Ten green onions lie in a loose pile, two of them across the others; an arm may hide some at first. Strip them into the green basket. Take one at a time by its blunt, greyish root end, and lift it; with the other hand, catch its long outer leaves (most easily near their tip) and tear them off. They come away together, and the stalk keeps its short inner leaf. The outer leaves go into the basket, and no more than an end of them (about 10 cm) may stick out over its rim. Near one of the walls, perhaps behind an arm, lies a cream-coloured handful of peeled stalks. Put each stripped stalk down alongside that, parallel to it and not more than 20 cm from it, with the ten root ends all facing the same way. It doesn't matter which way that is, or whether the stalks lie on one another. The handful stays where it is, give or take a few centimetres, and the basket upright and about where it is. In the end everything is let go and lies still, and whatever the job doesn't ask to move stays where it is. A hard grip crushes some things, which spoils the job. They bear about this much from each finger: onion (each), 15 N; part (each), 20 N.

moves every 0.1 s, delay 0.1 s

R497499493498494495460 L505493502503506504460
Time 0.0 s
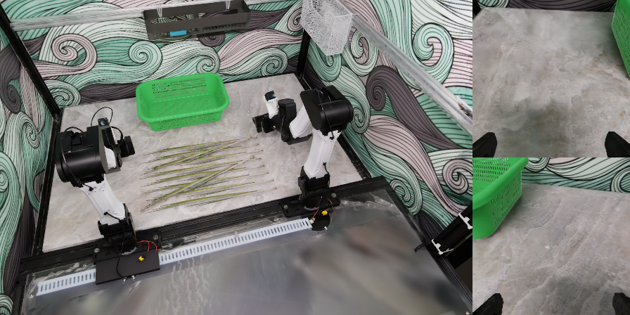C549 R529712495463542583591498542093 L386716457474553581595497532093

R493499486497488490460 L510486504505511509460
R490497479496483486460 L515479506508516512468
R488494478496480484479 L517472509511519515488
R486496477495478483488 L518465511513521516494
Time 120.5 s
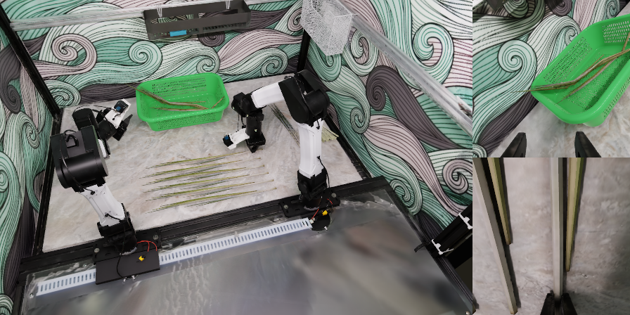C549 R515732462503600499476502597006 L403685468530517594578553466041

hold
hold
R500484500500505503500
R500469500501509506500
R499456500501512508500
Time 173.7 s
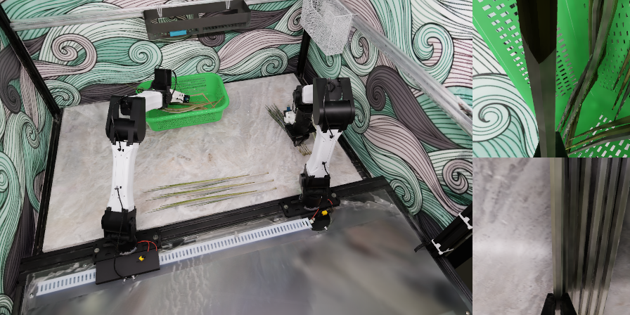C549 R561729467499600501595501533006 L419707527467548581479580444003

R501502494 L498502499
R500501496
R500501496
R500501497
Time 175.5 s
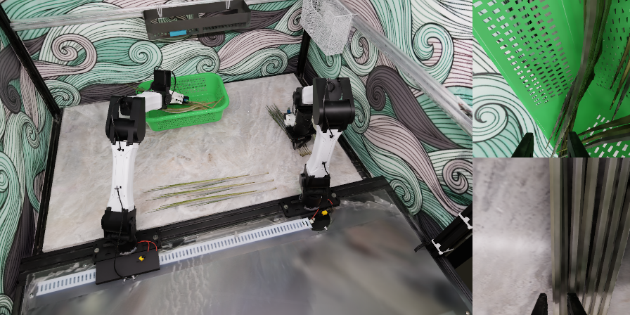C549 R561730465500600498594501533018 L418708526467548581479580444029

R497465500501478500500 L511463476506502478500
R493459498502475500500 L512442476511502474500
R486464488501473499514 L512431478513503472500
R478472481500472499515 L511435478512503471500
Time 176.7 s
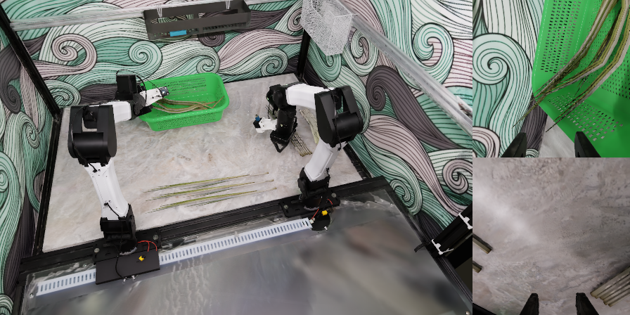C549 R540717452503600498548500588032 L413691495501548588537581455041

R474499475500476500500 L495475465514507471500
R474499475500476500500 L495475464515507471500
R474499475500476500500 L496475463515508472500
R475498477501477500500 L496475464515508473500
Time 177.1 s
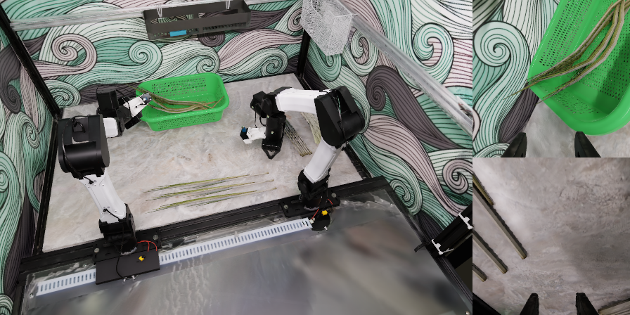C549 R529718444504600498519501598032 L405691481514538591561570462041

R484498484501484500500 L502474476513508480500
R487500486500486500500 L504475479512508482500
R488501488500487500500 L504476481511508484500
R487502488500487500500 L502480478510507485500
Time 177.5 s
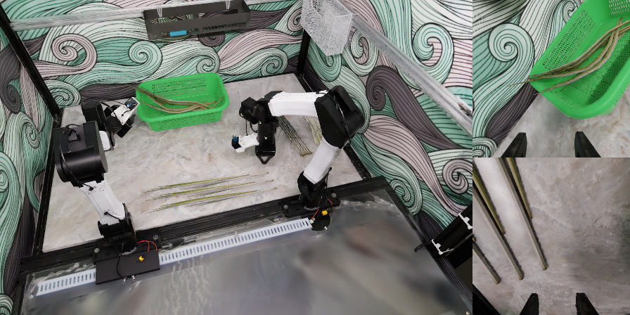C549 R524718439504600499504501600032 L403689474522528593572560465041

R488503489500488500500 L500482481509506488500
R491506494500489501500 L505481488507506492500
R493509496501490501500 L507482493506505496500
R495510498501491501500 L508483496505504498500
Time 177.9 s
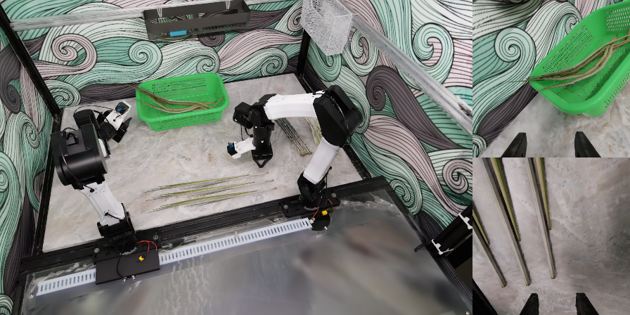C549 R520719436505600499492501600032 L401688469527521594578552466041

R496511497500491500500 L506486497505503499500
R495510499500491501500 L506489497504503499500
R496510498500491501500 L505490497503503500500
R496509498501492501500 L504491497502503500500
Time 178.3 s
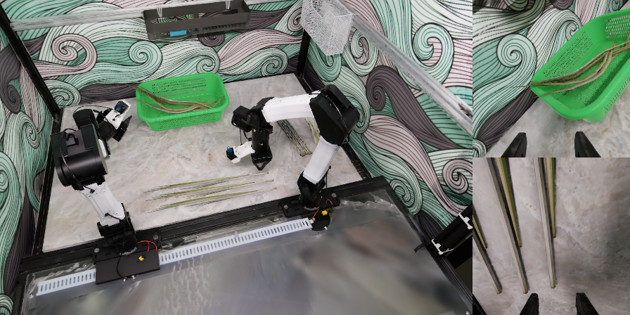C549 R519722435505600499485502599032 L402686469528519594578552466041

R496506498501494501500 L503493498
R497503499501495501500 L501497499
R498501500500497501500
L499502501
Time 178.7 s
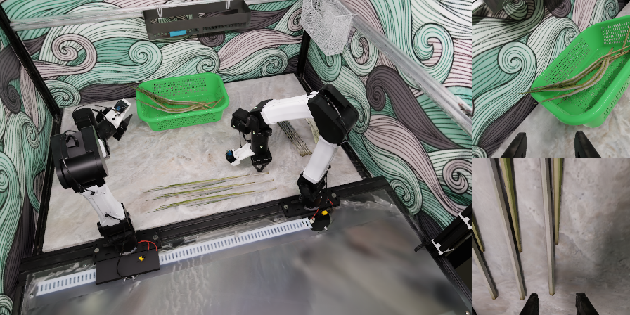C549 R519723435505600500481501598032 L403684468530517594577553465041

L499502501
L499501501
L499502501
hold
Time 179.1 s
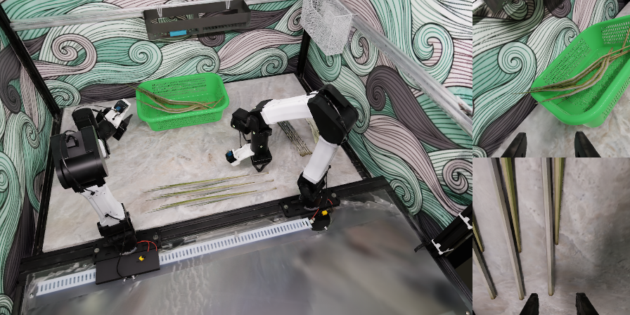C549 R519723435505600500480501598032 L403684468530517594577553465041

hold
hold
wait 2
R499507498
R499512498
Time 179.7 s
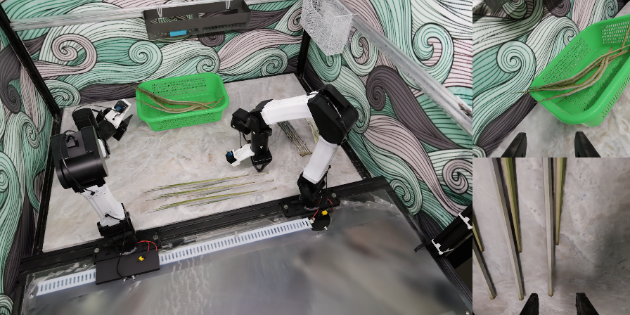C549 R519724435504600500479501598032 L403685468530518594577553465041

R499515498
R498510500
R496507501
R496507501
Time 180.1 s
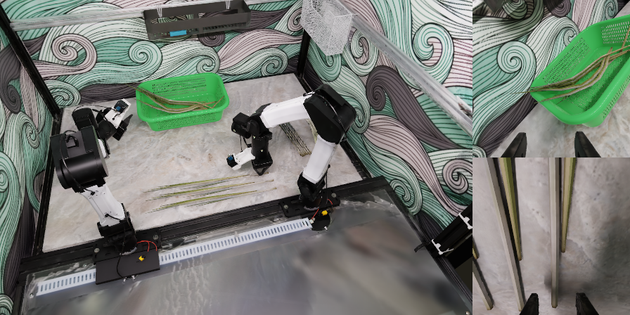C549 R519728434505600499479502598032 L403684468530517594577553465041

R497509500
R498510500
R497509500
R497507500
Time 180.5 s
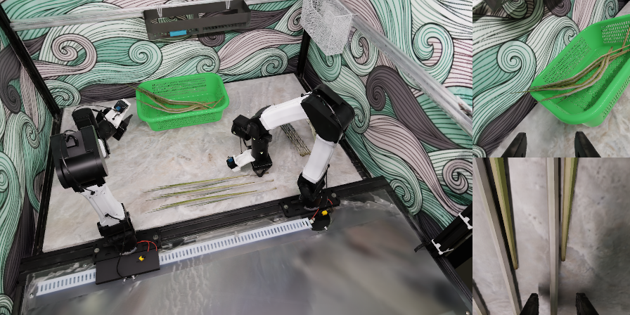C549 R519731434505600499479502598032 L403685468530518594577553465041

R497504500
R497501500
R498500500
hold
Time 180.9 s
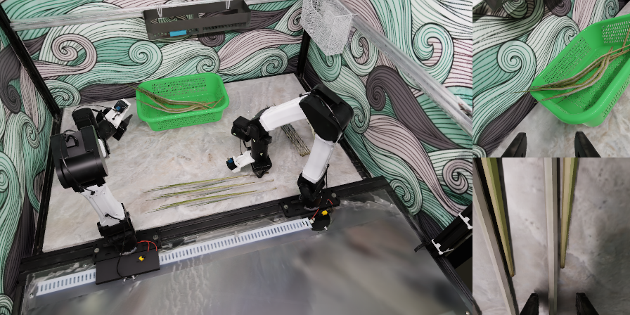C549 R519732434505600500479501598032 L403685468530518594577553465041

hold
R499500499500500500475
R499500500500500500475
R499500500500500500488
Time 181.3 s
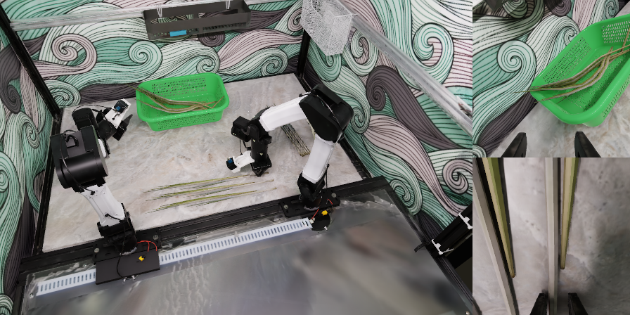C549 R519732434504600500478501598007 L403685468530518594577553465041

hold
hold
hold
R500485501501504503500
R499470501501508505500
